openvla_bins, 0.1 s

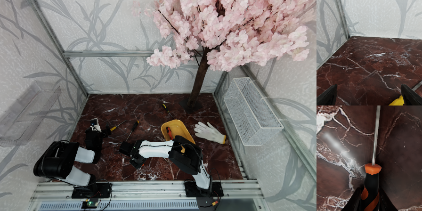R -114 347 843, -9 57 82, 62 -61 49, 24. L -389 133 912, -23 -58 78, 97 -16 17, 95. Camera 884, 0 -64 -77

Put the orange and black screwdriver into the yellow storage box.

128 121 119 128 127 129 0 128 128 128 128 128 128 255
